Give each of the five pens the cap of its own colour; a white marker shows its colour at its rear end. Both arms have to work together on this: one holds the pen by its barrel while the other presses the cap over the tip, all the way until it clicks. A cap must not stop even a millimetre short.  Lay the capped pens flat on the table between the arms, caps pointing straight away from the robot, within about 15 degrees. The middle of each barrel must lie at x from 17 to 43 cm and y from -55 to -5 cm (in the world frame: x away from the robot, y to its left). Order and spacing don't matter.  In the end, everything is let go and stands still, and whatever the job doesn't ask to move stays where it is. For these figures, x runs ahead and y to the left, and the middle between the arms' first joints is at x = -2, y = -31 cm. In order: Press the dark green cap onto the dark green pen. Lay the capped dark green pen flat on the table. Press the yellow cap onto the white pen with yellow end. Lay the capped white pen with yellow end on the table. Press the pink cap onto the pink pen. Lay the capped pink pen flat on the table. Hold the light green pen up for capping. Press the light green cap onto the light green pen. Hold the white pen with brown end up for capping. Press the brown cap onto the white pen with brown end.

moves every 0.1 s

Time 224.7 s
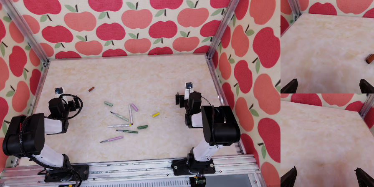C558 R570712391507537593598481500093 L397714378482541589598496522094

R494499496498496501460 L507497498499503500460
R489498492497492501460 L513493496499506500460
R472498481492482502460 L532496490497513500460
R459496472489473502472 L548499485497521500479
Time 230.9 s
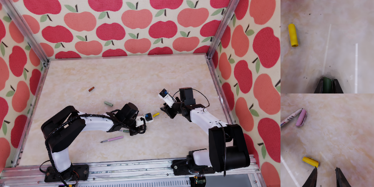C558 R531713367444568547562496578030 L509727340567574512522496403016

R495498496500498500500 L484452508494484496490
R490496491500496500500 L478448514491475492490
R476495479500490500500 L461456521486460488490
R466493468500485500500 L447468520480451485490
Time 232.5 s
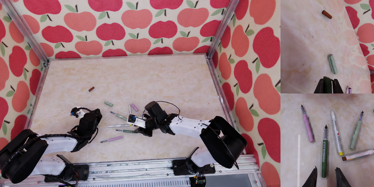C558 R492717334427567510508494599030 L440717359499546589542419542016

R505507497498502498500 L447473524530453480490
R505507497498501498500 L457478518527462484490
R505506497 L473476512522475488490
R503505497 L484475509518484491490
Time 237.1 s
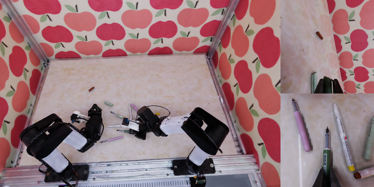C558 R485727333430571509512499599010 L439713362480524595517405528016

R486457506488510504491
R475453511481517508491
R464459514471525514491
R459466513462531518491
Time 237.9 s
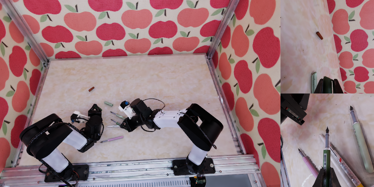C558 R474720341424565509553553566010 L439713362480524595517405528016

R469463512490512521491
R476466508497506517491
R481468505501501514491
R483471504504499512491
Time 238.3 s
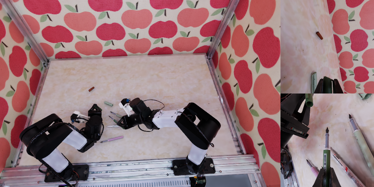C558 R471718343421560511555562556010 L439713362480524595517405528016

R485473503504498511491
R486474503505498510491
R488476503505498509491
R490479504505499507491
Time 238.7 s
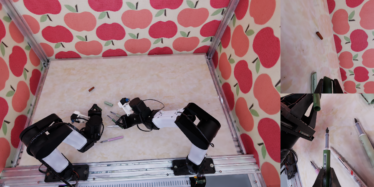C558 R469715343418556511551564557010 L439713362480524595517405528016

R493483504504499506491
R495486503503500504491
R498490502502500502491
R499494501
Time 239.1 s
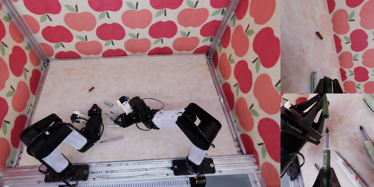C558 R467711344415552512548565559010 L439713362480524595517405528016

R500498501
R501502500
R502503499
R502503500
R502503500
R502503500
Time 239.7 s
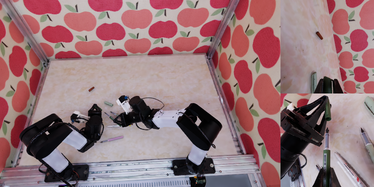C558 R467710344415551512548565559010 L439713362480524595517405528016

R502503500
R501503500
R501502500
hold
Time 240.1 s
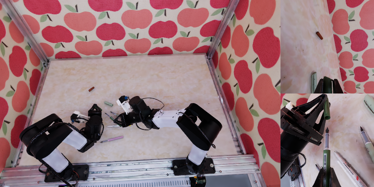C558 R467711344416552512548565559010 L439713362480524595517405528016

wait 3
R501501500499501500491 L503501498500502500490
R501502500 L506502496499503501490
R501502500 L509502495499504501490
R501502500 L510502494499504500490
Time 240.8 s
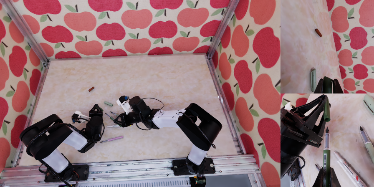C558 R468711344416552512549565559010 L442712362483524596517405527016

R501502499 L509503494499504501490
R501502499 L509504494499504501490
R501502499 L508505494499504501490
R501502499 L507505495499503501490
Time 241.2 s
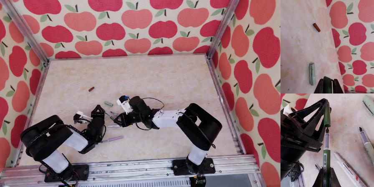C558 R468711345416552513549565558010 L445712360487524596519405526016

R501502498 L509505494499504501490
R501503498 L510505494499505501490
R501503497 L508505495498504500490
R501502497 L505505496498503500490
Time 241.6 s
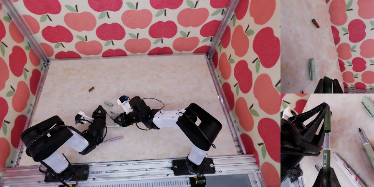C558 R468711345416552514549565558010 L447712359489524597519405525016

R501502497 L503505497
R501502497 L502505497
R501502498 L502505497
R501502498 L502505497
R500501498 L502504497
R500501498 L502504498
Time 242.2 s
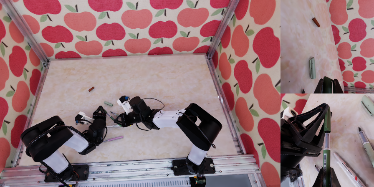C558 R468711345416552514549565558010 L448712359490524597519405526016

R500501498 L501504498
R500501498 L500504499
R500501498 L500503499
L500503499
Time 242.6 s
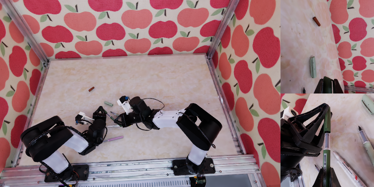C558 R468711344416552513549565558010 L448712359490525596519405526016

L500502499
L500502500
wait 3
R498500501 L502501498
R496500503500501501491 L505501496
R494500504 L507501494
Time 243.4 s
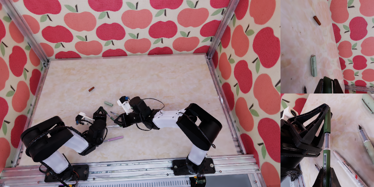C558 R468712344416553513550565557010 L449713358492525596519405526016

R493501505 L507500493
R491500506 L505500494
R490499507 L504499495501497502490
R489498510 L506498495
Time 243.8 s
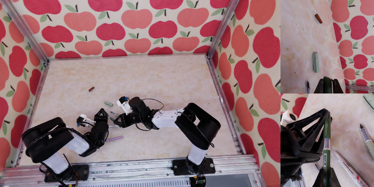C558 R467712344416553511549566557010 L449713356490525596520406527016

R489498512502501502491 L510497495
R488498514503502501491 L515498494
R486497517503503501491 L520497492
R485496521503505501491 L525495492501504498490
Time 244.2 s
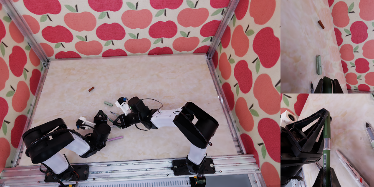C558 R466714342415552506546567559010 L447714353483525595521406528016

R483494524503506501491 L531494492501506498490
R482493528504508502491 L536492493501508497490
R480491532505510502491 L541490493502510496490
R481489534506511502491 L542489496502511495490
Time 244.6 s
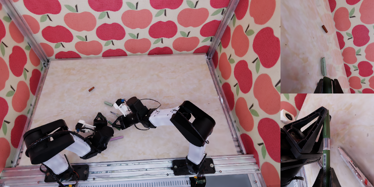C558 R465716340415553499543569559010 L446716350477524594523407529016

R482487536507513503491 L543488499502512493490
R484485539508514503491 L543487502502513493490
R488488533507512503491 L531490502501509494490
R488488533507512503491 L531489502501510494490
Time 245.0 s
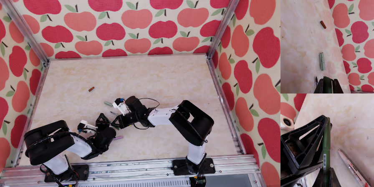C558 R464715341416554500544568558010 L449715350480524595524407529016

R487488532507512503491 L531489502502509493490
R491487528507512503491 L524489508502509493490
R496487525507512503491 L517489514502509493490
R500487523507512503491 L512489517502509493490
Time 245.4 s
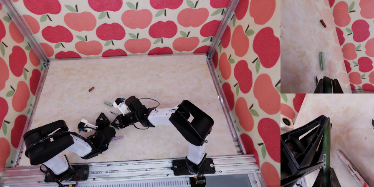C558 R464716342416554502546568557010 L450715351483526595525408530016

R503487518507511504491 L507489518503508493490
R502487516508509504491 L506489513504506492490
R501488514508506504491 L505490509504503493490
R499490513508504503491 L502491506504501493490
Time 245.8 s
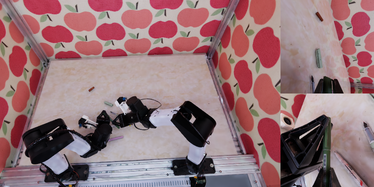C558 R465715344416554508549568554010 L452715354490527596526408528016

R499491512508503503491 L501492505503500493490
R499491511508503502491 L501493504503499493490
R499491511508503502491 L501493504503499493490
R499491511507503502491 L501493504504499494490
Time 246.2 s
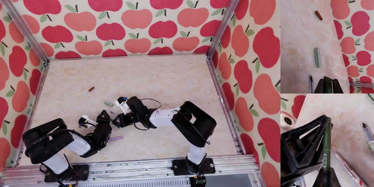C558 R465714344416554509549568554010 L452714354492526596525407528016

R498492510507502502491 L500494503503498495490
R498493508506501502491 L500495502502498496490
R497494507504501502491 L500497501502498496490
R497495506504501502491 L500498501501499497490
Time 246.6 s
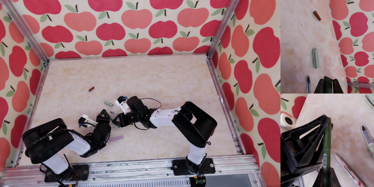C558 R465713344416553510549567556010 L452713355491525596524407527016

R497495505503501502491 L500498501501499497490
R497495505503501502491
R498496505502501502491
R498496504
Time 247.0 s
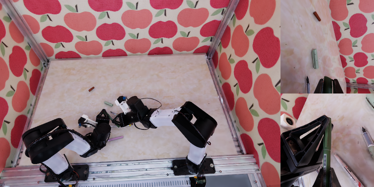C558 R465713345416553511548566557010 L452713355491525596522406526016

R498496503
R498497503
R498497503
R499497502
R499497502
R499498502
R499498502
R499498502
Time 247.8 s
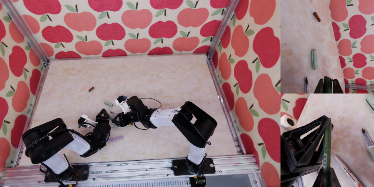C558 R465713345415552511548566558010 L452713355490524597520405526016

R499498502
R499498501
R499498501
R499498501
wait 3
L501501499500500501521
L500501499500500501521
L500502499499501502517
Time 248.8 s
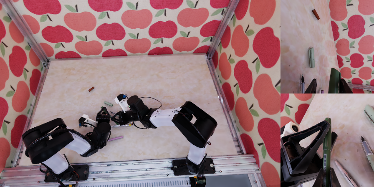C558 R464710348414548516547565560010 L453712356492524597516404525036

R503507493496499497491 L496504498498500505500
R504509492495498496491 L496505497498500506500
R504508492495498496491 L495505497498500506500
R503508492495498496491 L491501493498500506500
